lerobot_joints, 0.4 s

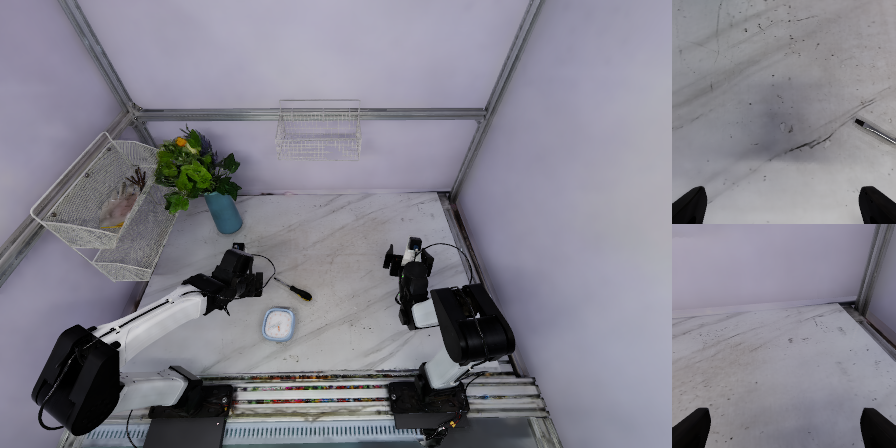R joints 7 92 18 64 17 3, 388 -298 127, 97 -16 -19, -16 -99 0, 91. L joints -28 75 42 -25 -20 -19, 302 213 100, 58 8 -81, 1 -100 -10, 92. Camera -119 -59 882, 63 -2 -77, -2 -100 0
{"right_j1.pos": 7.4, "right_j2.pos": 91.7, "right_j3.pos": 18.0, "right_j4.pos": 63.9, "right_j5.pos": 16.8, "right_j6.pos": 2.7, "right_grip.pos": 99, "left_j1.pos": -27.8, "left_j2.pos": 75.1, "left_j3.pos": 42.1, "left_j4.pos": -24.8, "left_j5.pos": -19.9, "left_j6.pos": -19.4, "left_grip.pos": 100}

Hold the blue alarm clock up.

{"right_j1.pos": 7.4, "right_j2.pos": 91.7, "right_j3.pos": 18.0, "right_j4.pos": 63.9, "right_j5.pos": 16.8, "right_j6.pos": 2.7, "right_grip.pos": 99, "left_j1.pos": -35.9, "left_j2.pos": 80.5, "left_j3.pos": 54.3, "left_j4.pos": -48.2, "left_j5.pos": -13.8, "left_j6.pos": -29.8, "left_grip.pos": 100}
